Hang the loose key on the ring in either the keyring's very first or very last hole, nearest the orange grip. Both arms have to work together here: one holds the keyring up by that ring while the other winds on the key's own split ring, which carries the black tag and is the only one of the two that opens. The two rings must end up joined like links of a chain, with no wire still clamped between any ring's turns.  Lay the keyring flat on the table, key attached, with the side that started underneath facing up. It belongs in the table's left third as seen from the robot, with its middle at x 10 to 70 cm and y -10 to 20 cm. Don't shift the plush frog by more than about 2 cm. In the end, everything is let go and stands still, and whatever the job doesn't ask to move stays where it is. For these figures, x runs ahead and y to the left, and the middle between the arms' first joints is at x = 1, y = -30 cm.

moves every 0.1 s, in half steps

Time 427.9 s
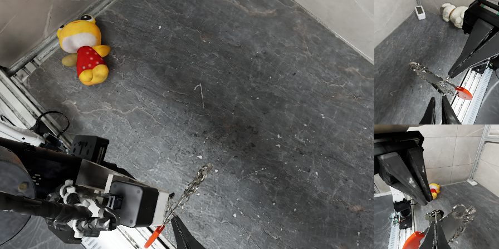C574 R492595248454518587588501547001 L484593254574566487478505403011

hold
hold
hold
hold
hold
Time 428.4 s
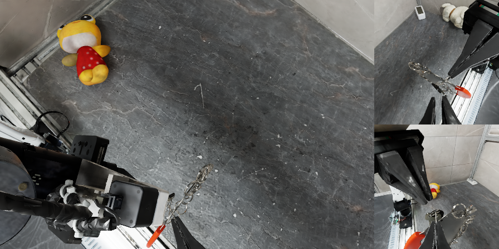C574 R492595248454519587588501547001 L484593254574566487478505403011

hold
hold
hold
hold
hold
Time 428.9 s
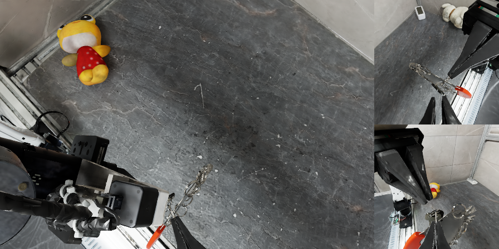C574 R492596248454519587588501547001 L484593254574566487478505403011

hold
hold
hold
hold
hold
